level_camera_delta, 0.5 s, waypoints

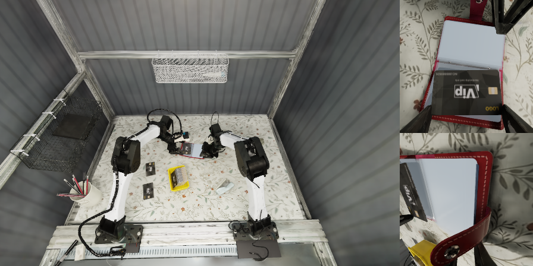R 12 865 524, -55 84 4, 83 55 -13, 16. L -115 857 577, 61 79 -1, 0 -2 -100, 84. Camera 886, 0 78 63, 100 1 0

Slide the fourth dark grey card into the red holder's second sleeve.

R502507502502498498501 L499504502502499503494
